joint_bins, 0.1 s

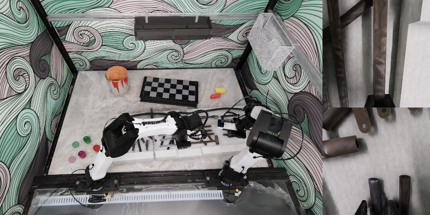R joints -28 92 48 -50 -14 -106, 224 -375 29, 6 25 -97, 98 -21 0, 22. L joints -66 122 92 -48 4 18, 168 -119 49, 2 -23 -97, -100 -7 0, 11. Camera -180 21 918, 55 -3 -83, -4 -100 1

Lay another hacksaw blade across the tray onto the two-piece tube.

128 127 129 125 128 128 60 128 127 128 128 128 128 0
